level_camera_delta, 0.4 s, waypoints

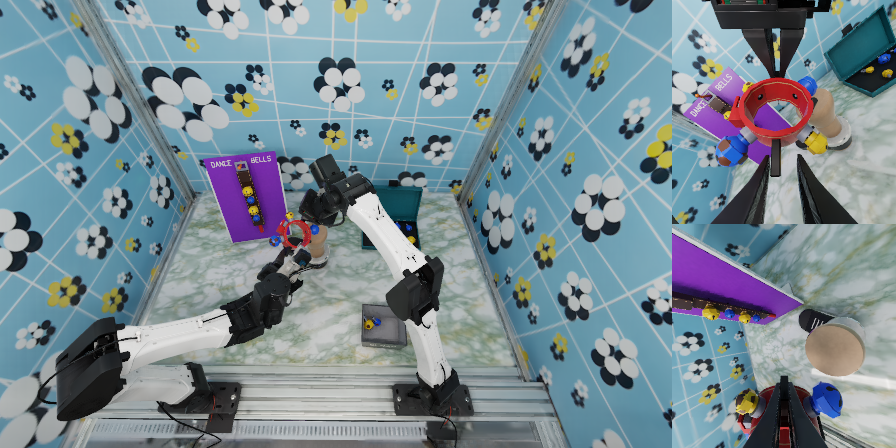R -86 619 526, -54 78 33, 77 61 -18, 8. L -135 659 419, 7 21 98, 77 61 -19, 29. Camera 880, 0 78 63, 100 0 0

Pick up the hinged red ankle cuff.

R500500500500500500492 L502492505501501499499
